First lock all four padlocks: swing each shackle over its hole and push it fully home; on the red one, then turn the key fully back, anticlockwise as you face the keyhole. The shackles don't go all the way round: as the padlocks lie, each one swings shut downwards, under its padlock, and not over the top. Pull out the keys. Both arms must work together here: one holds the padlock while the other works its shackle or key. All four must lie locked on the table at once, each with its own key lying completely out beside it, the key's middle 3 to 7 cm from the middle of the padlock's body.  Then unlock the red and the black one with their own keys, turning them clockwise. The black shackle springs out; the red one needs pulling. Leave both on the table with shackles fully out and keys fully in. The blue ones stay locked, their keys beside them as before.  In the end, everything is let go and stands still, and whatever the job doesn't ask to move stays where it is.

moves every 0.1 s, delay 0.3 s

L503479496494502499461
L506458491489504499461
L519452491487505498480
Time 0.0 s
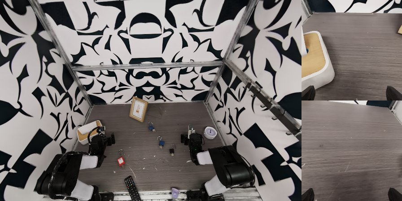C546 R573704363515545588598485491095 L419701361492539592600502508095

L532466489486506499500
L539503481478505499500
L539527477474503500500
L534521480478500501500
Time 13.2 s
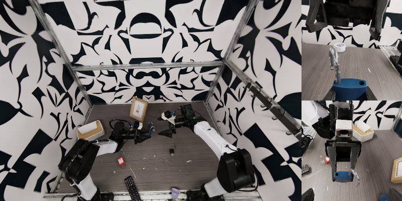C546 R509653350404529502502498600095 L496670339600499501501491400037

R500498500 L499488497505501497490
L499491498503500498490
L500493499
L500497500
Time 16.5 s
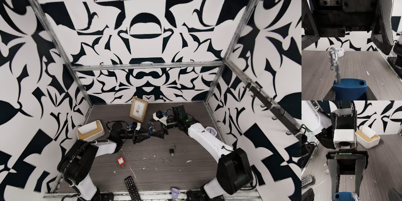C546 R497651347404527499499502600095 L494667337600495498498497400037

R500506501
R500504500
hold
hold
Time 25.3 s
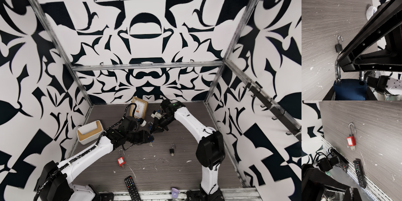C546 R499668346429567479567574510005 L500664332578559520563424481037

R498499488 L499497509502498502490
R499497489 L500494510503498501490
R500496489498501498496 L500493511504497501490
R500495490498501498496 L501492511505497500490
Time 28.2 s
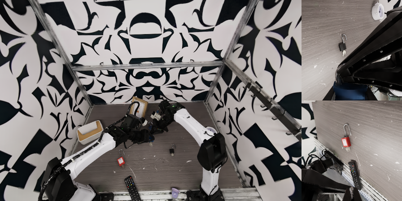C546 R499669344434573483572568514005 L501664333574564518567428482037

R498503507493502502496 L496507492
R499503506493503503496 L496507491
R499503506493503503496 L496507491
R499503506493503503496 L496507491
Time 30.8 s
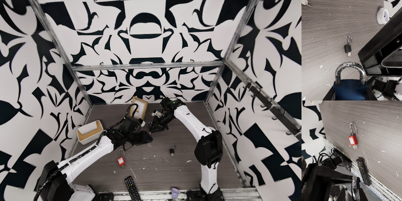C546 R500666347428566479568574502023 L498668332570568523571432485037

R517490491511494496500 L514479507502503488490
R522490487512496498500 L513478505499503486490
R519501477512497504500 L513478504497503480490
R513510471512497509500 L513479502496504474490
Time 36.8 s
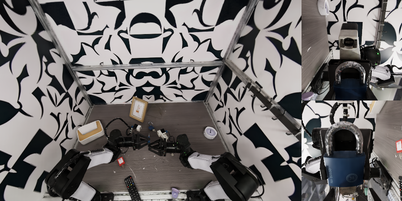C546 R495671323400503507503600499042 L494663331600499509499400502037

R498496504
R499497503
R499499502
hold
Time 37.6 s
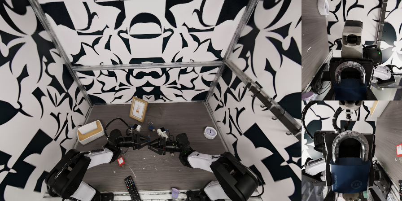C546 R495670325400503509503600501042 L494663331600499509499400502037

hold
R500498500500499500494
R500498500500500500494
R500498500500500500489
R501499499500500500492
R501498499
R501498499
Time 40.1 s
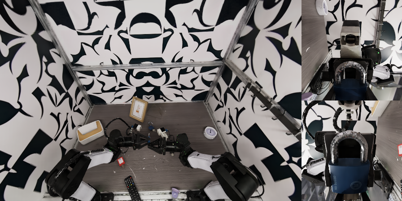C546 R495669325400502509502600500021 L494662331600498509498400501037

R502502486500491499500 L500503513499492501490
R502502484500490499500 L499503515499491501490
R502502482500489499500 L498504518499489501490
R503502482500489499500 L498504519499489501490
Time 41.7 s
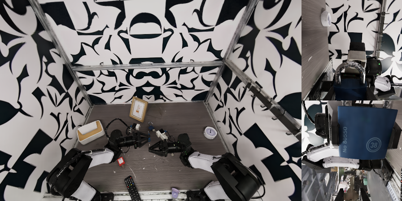C546 R496668319400501495501600503021 L494664336598500521499400504037

L500497500
L500498500
hold
hold
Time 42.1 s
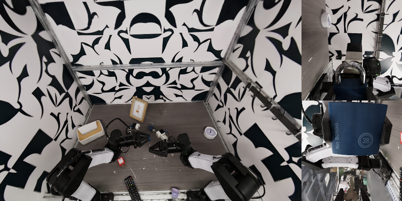C546 R496669319400502496502600501021 L494663336598499521499400503037

hold
hold
hold
R508500498499502492500 L492501500501502508490
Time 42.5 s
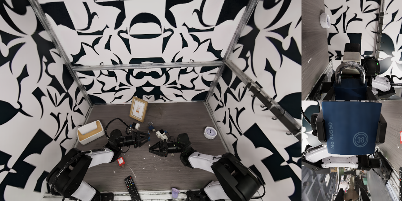C546 R496669319400502496502600501021 L494663336598499521498400502037

R516501495497503485500 L483501501502503515490
R520504492497505478500 L475501500502504522490
R519511492495505474500 L473503495502507525490
R514529490491506470500 L473515487499508527490
R512542488488507468500 L472528481494509529490
R508545485488507467500 L471535473492509530490
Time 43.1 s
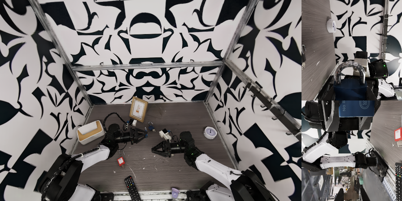C546 R501665317401512499512599504021 L489659341597508523510401494037

R504539485491507468500 L470531470493509529490
R502532488494507469500 L471528467494509529490
R501528491496508470500 L471527466495508529490
R501527493497509470500 L472526464495508529490
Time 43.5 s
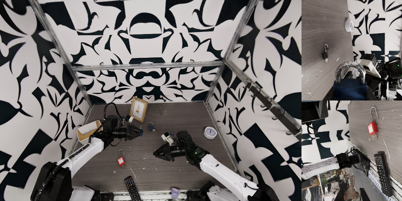C546 R504673313408539502539592495021 L483661342593532520534407489037

R501529494496510470500 L472526464495507529490
R502530495495511470500 L473524463496507528490
R503528495495512470500 L474521464497507528490
R503526495496512470500 L475519463497507528490
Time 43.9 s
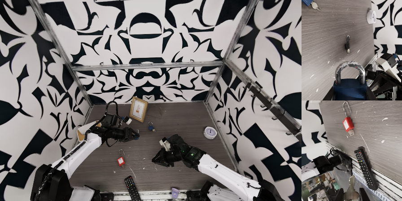C546 R503681306425566503565575491021 L476667337580558516560421485037

R503525495496512471500 L475517465498506528490
R504525495497512471500 L473517466498505528490
R504525494497512471500 L471516466498505528490
R505525494497512470500 L470516467498505529490
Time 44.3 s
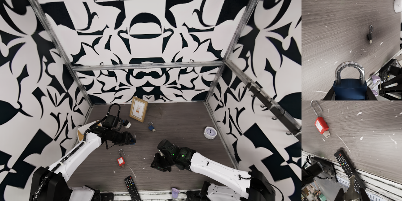C546 R502688302443582504581556485021 L472673332565574514575437481037

R506525495497512470500 L469516467498505529490
R509527498497511470500 L469516467498504529490
R511528499497511470500 L467517467498503529490
R514534505498509474500 L466518467498503529490
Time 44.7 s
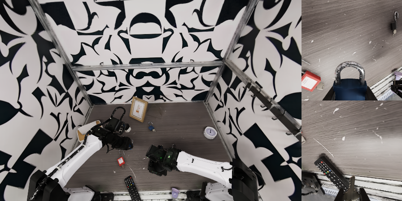C546 R501694299467594503592533478021 L468677326546588514587459474037

R516537509499508479500 L465519467497502529490
R516532509500506485500 L467518470495500525490
R515526513500504489500 L472513475494498518490
R514521517501504493500 L476509479494497513490
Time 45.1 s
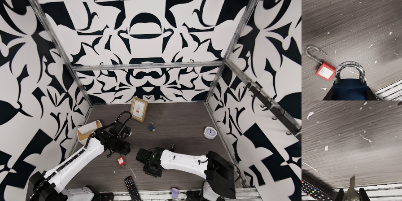C546 R501704299492600502596508472021 L464682320523596516593484466037

R516521518501503493500 L480508479493497510490
R516521514500501493500 L482508478493498508490
R513517508500500493500 L484508478493498507490
R512515507499500493500 L485508478492498507490
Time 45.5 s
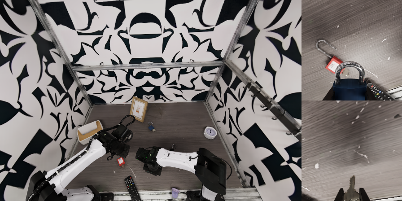C546 R502709304496600502595505468021 L461683319514597518594493465037

R513514506499500493500 L487506481493498506490
R514514507499501493500 L490503486495498505490
R514513507499501494500 L492502490496499503490
R513512504499500494500 L495501494498500502490
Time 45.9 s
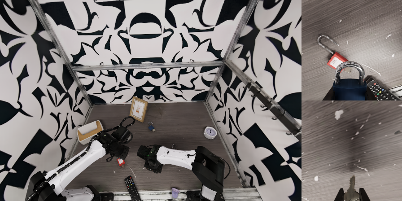C546 R503711307496600503595505468021 L459685316510598515594495466037

R513513503499500493500 L498501497
R513513504498500493500
R513513502498500493500
R513512501498501493500
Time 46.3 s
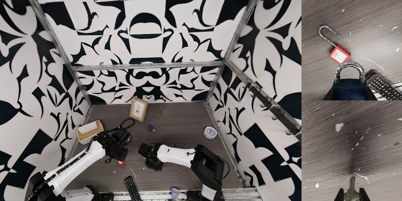C546 R504712309495600503595506468021 L457685314507599512594497467037

R511510498499501493500
R511510498499501493500
R511510498498501493500
R511510497498501493500
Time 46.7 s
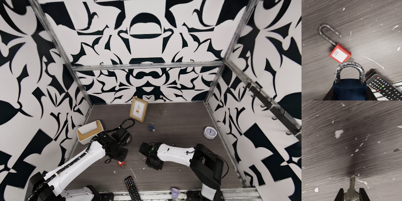C546 R505713310496600503595505468021 L457685314507599512594497467037

R510508497498501494500
R508504498499501495500
R506501498499501497500
R504501499
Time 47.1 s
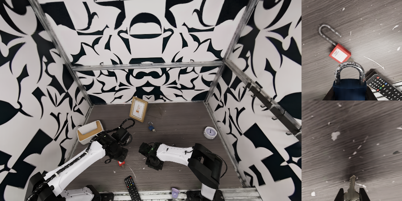C546 R505715310498600503595503468021 L457685314507599512594497467037

R502500499
hold
hold
hold
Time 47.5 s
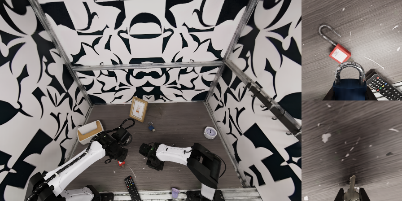C546 R507715310501600502595499468021 L457685314507599512594497467037

hold
R499500500500500500526
R499500500500500500526
R499500500500500500516
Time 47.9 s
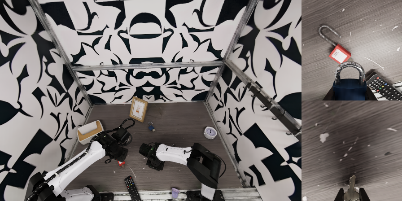C546 R507715310502600502595499468021 L457685314507599512594497467037

hold
hold
hold
hold
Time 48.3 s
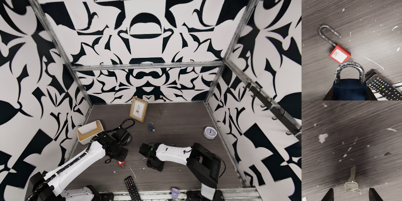C546 R507715310502600502595499468045 L457685314507599512594497467037

hold
R499496501
R499492501
R498486501
R497480501
R497473501
R498468501
R500461502504496502500
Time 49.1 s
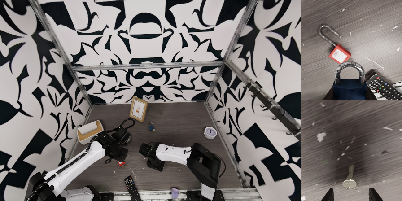C546 R508714309503600501595497468045 L457685314507599512594497467037

R503456503506492502500
R512457508510486500500
R520460512512481499500
R527466516515477498500
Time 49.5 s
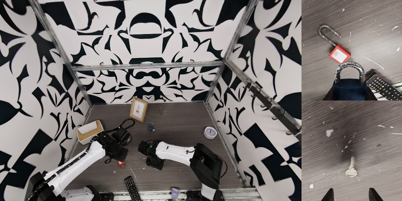C546 R507708310504600501595497468045 L457685314507599512594497467037

R531470519516475498500
R535476520516474498500 L512504500
R534478521516474498500 L524508500
R528480521515475500500 L537513501
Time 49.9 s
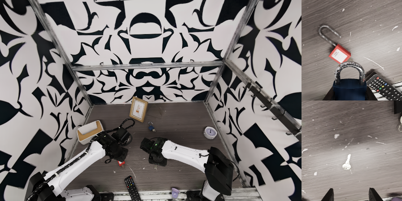C546 R513696314502599515599500485045 L457685314507599512594497467037

R522481520515476501500 L542513504
R516483519514478502500 L542510508502496498490
R514483518514479503500 L545506511503495497490
R514483519514479504500 L546506511504494497490
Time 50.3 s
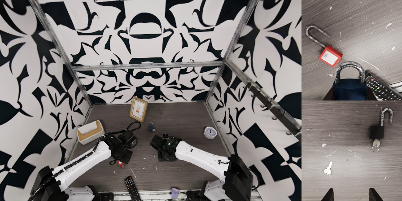C546 R523691319501597524600498504045 L464690312505599509593498463037

R513482519514480504500 L545507509503495497490
R512481519514479505500 L545509507503495497490
R510482518514479506500 L545509507503495498490
R508483516513479507500 L544508508503496498490
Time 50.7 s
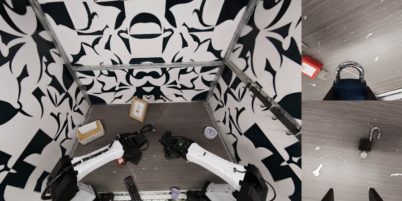C546 R531687323495594533598498520045 L477694312505599509593499464037

R508481517513477508500 L539516508502496498490
R507479518514476509500 L533524507502496498490
R504480517514477509500 L525525506502496498490
R505479517515474510500 L518526506502497498490
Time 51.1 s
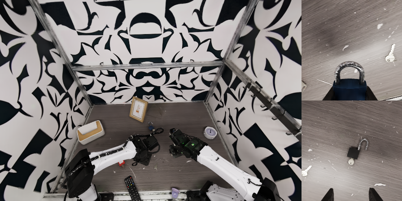C546 R539683328487590541594498535045 L492700313506599510593498464037

R506476519516472511500 L512525506502497498490
R502479516514476509500 L506519506502497498490
R498478514515475509500 L502517503
R495478513515475510500 L501513503
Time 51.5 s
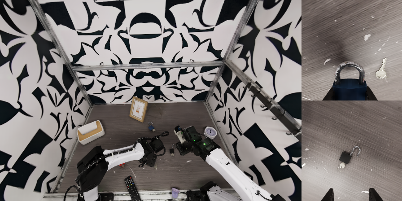C546 R545679332477587544589500546045 L497708313506599511594498465037

R499476515515478510500 L502511503
R496477514515480509500 L500510502
R493477513514481508500 L499509502
R493475513514483508500 L499507501
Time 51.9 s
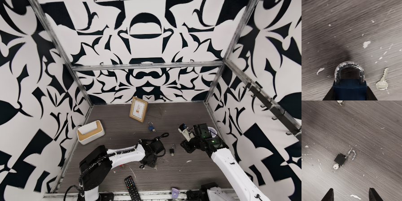C546 R552677335464582544580503560045 L498712314508599512594497466037

R495475513513485508500 L499506501
R495476511512486507500 L498507501
R495478510511487507500 L498507501
R495479509511488507500 L497507501
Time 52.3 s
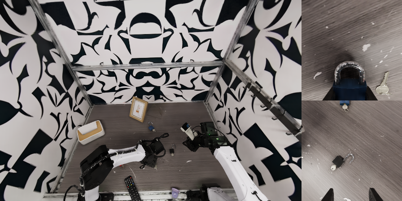C546 R553675337456579544574503568045 L499714314508599512594496466037

R496480508510489506500 L497506501
R494482506509491506500 L497506501
R492483505509492505500 L497505501
R491484504508493504500 L498505501
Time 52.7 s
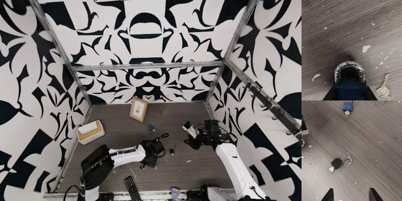C546 R554674339451575543569503573045 L499714314508599512594496466037

R492484505507495504500 L497505501
R492485505507495504500 L497504500
R493485505507496504500 L497503500
R494487505507496503500 L498502501
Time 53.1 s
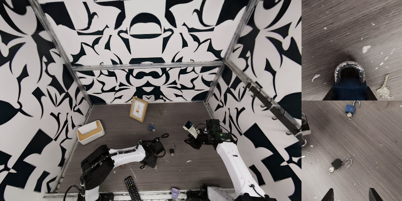C546 R555673339448574543566503575045 L499715314508599512594496466037

R496490505506498502500
R498492504505499501500
R499494503503500501500
R500496501
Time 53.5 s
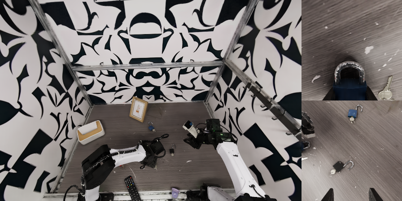C546 R553671340445571543563503577045 L498716314507599512594497467037

R501498501
hold
hold
hold
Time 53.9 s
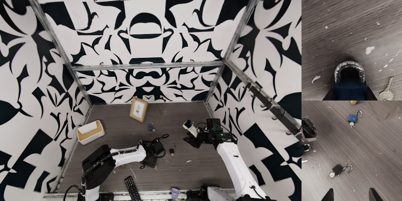C546 R552669341444569545563501578045 L498716314507599512594498467037

hold
R489507508498501497512 L500499500500500500514
R478513516496502494512
R470519523494503492506
R482518522494506493500 L500499500500500500490
R486519526494509492500
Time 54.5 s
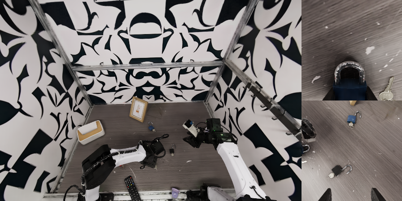C546 R551669341444569545562500578054 L498716314507599512594498467043

R484519527494509491500 L500499500500500500505
R476522531494508489500 L500499499500500500511
R483519524495507491500 L500499500500500500506
R485520524495508491500
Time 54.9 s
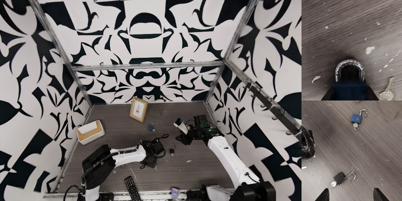C546 R541674347447575540562502579057 L498716314507599512594498467042

R483519525495508490500
R476522529494508489500
R481520521495507491500
R483522520494507491500 L501497500
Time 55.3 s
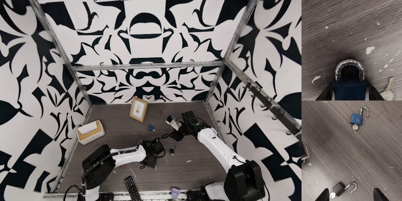C546 R533678353453581536564502577057 L498716314507599512594498467050

R482522521494508490500 L501495500
R476525525493507489500 L501493500
R483525515493506490500 L502493501
R486527512491506489500 L503488502
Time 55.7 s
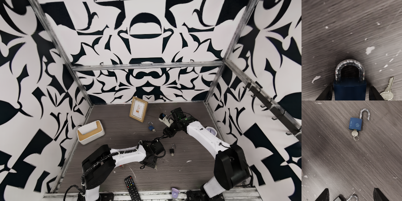C546 R523683363460585534566501575057 L498716314506599512594498467050

R486527514491507489500 L504484503
R479529520490506488500 L504481503
R486529511491505489500 L504483502
R488533507490505488500 L503479502
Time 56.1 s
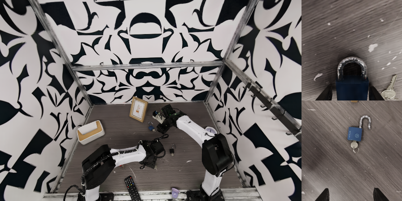C546 R515687369465589530568501574057 L498716314505599511595499467050

R491535509489506487500 L504475502
R487537517489506487500 L504471503501500497500
R488541514489505486500 L501462504504502496500
R492543507488505486500 L496456505506504496500
